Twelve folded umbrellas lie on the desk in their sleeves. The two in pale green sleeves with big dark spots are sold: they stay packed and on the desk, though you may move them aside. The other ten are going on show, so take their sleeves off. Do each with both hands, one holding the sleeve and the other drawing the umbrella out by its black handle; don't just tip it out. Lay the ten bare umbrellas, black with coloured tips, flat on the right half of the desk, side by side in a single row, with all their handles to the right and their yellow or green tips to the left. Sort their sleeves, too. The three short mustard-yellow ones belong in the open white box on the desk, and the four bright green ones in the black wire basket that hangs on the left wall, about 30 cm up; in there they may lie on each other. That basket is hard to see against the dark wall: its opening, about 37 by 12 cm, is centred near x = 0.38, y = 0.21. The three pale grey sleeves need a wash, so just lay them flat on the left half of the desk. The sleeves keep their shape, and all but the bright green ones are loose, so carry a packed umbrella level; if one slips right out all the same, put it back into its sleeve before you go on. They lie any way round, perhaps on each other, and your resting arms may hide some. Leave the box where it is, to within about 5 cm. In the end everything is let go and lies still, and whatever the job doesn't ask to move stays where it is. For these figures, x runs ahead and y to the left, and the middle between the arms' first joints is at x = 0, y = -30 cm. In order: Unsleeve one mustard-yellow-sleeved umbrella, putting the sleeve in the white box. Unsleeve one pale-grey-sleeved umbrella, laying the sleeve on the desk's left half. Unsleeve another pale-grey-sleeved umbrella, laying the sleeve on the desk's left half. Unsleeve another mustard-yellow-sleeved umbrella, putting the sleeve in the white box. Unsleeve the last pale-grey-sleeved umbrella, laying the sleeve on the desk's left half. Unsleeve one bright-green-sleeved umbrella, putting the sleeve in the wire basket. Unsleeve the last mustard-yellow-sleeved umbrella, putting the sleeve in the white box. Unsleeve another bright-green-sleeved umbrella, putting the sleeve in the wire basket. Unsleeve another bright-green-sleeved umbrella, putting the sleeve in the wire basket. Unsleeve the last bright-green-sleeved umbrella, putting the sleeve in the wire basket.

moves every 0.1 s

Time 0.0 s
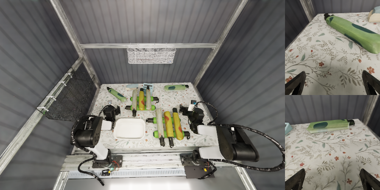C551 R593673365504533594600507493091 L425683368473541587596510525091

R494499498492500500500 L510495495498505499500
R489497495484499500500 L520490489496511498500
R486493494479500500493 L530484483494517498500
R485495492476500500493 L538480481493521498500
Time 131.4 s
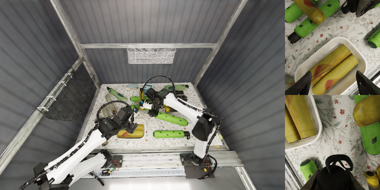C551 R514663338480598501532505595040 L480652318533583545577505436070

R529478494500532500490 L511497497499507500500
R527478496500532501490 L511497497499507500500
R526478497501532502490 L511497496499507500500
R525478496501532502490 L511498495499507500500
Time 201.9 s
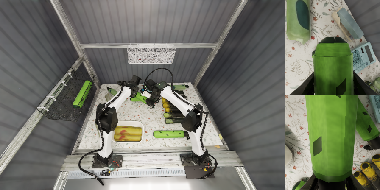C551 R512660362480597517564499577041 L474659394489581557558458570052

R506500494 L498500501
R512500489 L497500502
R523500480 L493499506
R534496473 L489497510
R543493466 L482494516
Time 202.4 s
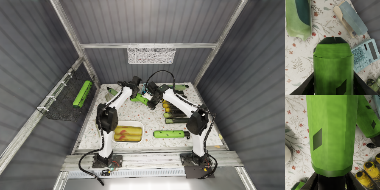C551 R515663358479596519564499577041 L476661392491584554559461570053

R547490463 L475491523504498500490
R542489467 L470489526506497501490
R541489468 L465490528506496502490
R541490466 L463493527505495502490
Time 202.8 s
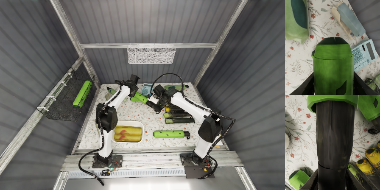C551 R526663350479596519565499576041 L473660395494584554560459569053

R539490468 L465494526505495503490
R542490466 L464495527505495503490
R542490465 L462496526504494503490
R539491466 L462497525504494503490
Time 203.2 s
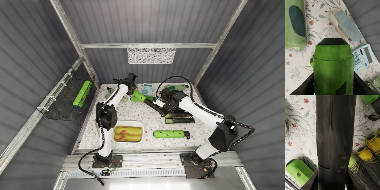C551 R536663342479596519565499576041 L469659400495583556560458568052

R541491464 L460499525504494504490
R537491467 L461499523503495504490
R532491472 L473500520502497503490
R517486487504498504490 L486506511499500503490
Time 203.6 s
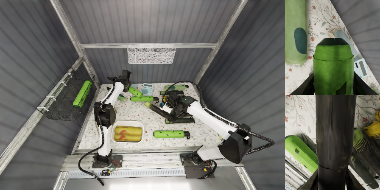C551 R549665330486599510564501576041 L459655408491579560554453569052

R510482496508499506490 L490513506496502504490
R507483499508499507490 L489516503495502504490
R508485498508499507490 L487516503495502504490
R507485499507499507490 L485516501494502504490
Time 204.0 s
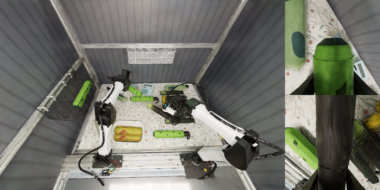C551 R553664326486598511564501577041 L457655410491578561555452569052

R505485500507499507490 L487515501494502504490
R503485501507499507490 L489515500494502503490
R502485501507499507490 L491516499494503503490
R502486500507499507490 L491517498493503503490
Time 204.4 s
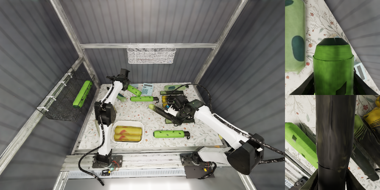C551 R556664325486598511564501577041 L455655412491578562555452569052

R502486500507499507490 L490517498493502503490
R500486502506500507490 L491517498494502503490
R498486504506500506490 L492518496493502503490
R495486506506500506490 L494518495493502503490
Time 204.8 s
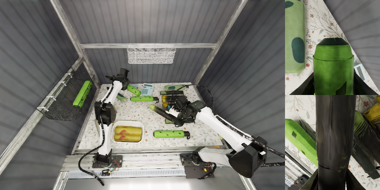C551 R558664323486598511564501577041 L455654412491578562555452569052

R495486507507499507490 L494518495493502503490
R495486507507499507490 L494517495494502503490
R494486507507499507490 L494517495494502503490
R495488507507500506490 L495516496494502503490
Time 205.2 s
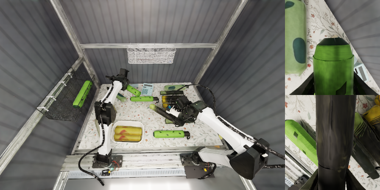C551 R558662323483598513564501577041 L454656412490579560556454569052

R495491507505500504490 L496514496495502502490
R496495507504500503490 L498510497496501501490
R497497505 L500502498
R498498504 L500498499
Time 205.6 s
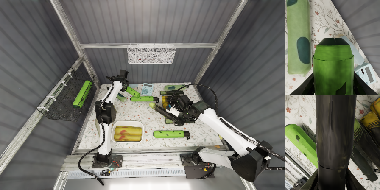C551 R557661324480597516564500577041 L453660411490582557557458571052

R499499502 L501497500
L501497501
L501497501
L501497501
L501497501
L501497501
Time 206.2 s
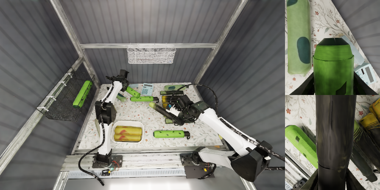C551 R556661325480597517563500577041 L453660411490582557557458571052

L501497501
hold
hold
hold
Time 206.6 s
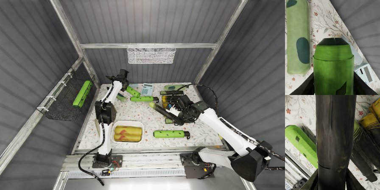C551 R556661325480597517563500577041 L453658411490581557557458570052

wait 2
R504501500499499500490 L497494495499501504490
R507502500499497500490 L494486491498502507490
R511503500499495500490 L489474485497504513490
R512504498498493501490 L485463480497506518490
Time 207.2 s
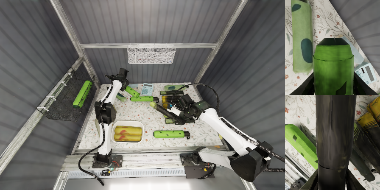C551 R559661326479596517563499578041 L451655409487582556560462570052

R510505496498493501490 L485467481497505518490
R512508493497491501490 L483465477496506520490
R515510491496490501490 L482459474496507522490
R513511490495490501490 L484460476497506520490
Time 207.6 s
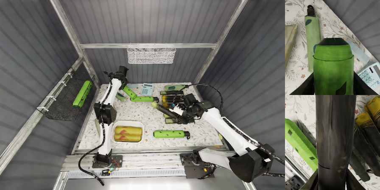C551 R564661327478596517559499581041 L448648405477581554570475567052

R515511490495489501490 L482455474498507521490
R516512488494487502490 L481451472499508522490
R513512487493488502490 L482454475500507519490
R514513486493487502490 L481448474502508520490
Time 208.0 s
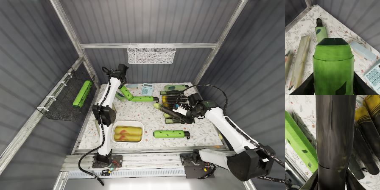C551 R570662328477596517553498585041 L444639400468578554577489562052

R514514485492485503490 L480448473501509522490
R510514485491487503490 L483459476500508520490
R512516484490487503490 L482459475499509520490
R512517483489486504490 L481459473497510521490
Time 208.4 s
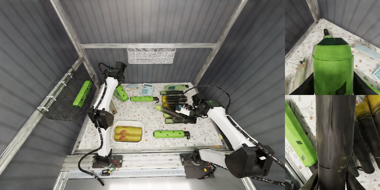C551 R576663328476596515544497590041 L440628394461572557584502555052

R508515483489488505490 L483465477497509518490
R511515483489488504490 L482461474495510519490
R511514482489486505490 L480460471493511520490
R507512482489488506490 L483465474494509517490
